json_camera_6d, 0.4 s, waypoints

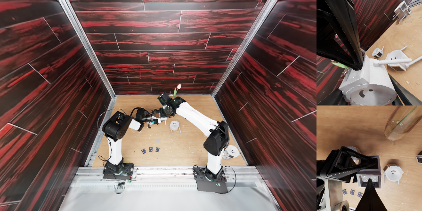R 45 72 732, -18 32 93, 98 -3 20, 0. L 38 84 780, 98 -13 16, 10 97 22, 72. Camera 795, -1 -63 -78
{"right": {"position": [0.045, 0.072, 0.732], "rotation": [-0.091, -0.946, 0.311, 0.979, -0.028, 0.202], "gripper": 0.000}, "left": {"position": [0.038, 0.084, 0.780], "rotation": [0.182, 0.197, -0.963, 0.097, 0.971, 0.217], "gripper": 0.072}}

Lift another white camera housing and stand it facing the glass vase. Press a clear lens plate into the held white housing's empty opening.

{"right": {"position": [0.046, 0.088, 0.763], "rotation": [-0.100, -0.935, 0.339, 0.977, -0.027, 0.213], "gripper": 0.000}, "left": {"position": [0.042, 0.081, 0.767], "rotation": [0.140, 0.248, -0.959, 0.097, 0.960, 0.263], "gripper": 0.031}}
